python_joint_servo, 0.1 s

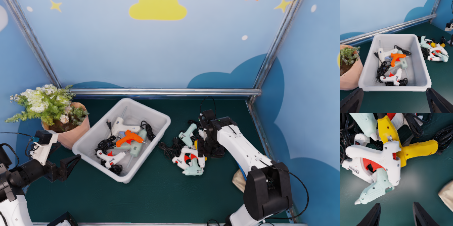R joints 17 90 73 -67 1 17, 285 -223 127, 10 2 -99, -3 -100 -2, 48. L joints 38 43 67 -75 57 46, 188 275 324, 79 -45 -43, -50 -87 1, 90. Camera -136 -52 895, 65 -1 -76, 0 -100 1
right.servo_j([0.297, 1.572, 1.275, -1.161, 0.012, 0.305])
right.gripper.move(0.048)
left.servo_j([0.659, 0.756, 1.167, -1.301, 0.989, 0.799])
left.gripper.move(0.090)

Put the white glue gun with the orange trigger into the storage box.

right.servo_j([0.272, 1.544, 1.245, -1.126, -0.015, 0.247])
left.gripper.move(0.092)
